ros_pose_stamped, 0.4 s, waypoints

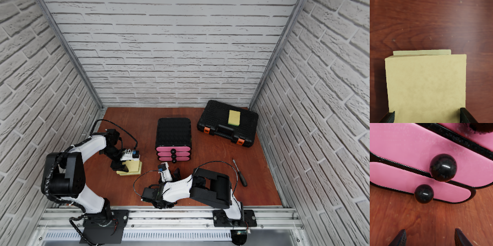R 212 -7 61, 91 -16 -39, 2 -91 42, 47. L 245 249 55, -10 -34 -93, -99 -4 13, 58. Camera -116 -56 882, 63 -1 -78, 0 -100 1
right_pose: {position: {x: 0.2119, y: -0.0073, z: 0.0609}, orientation: {x: 0.826, y: 0.123, z: 0.522, w: 0.174}}
right_gripper: {position: 0.0474}
left_pose: {position: {x: 0.2449, y: 0.2495, z: 0.0553}, orientation: {x: 0.717, y: -0.673, z: 0.081, w: 0.164}}
left_gripper: {position: 0.0577}

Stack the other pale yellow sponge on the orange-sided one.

right_gripper: {position: 0.0475}
left_pose: {position: {x: 0.2474, y: 0.2445, z: 0.0418}, orientation: {x: 0.715, y: -0.673, z: 0.092, w: 0.165}}
left_gripper: {position: 0.0471}
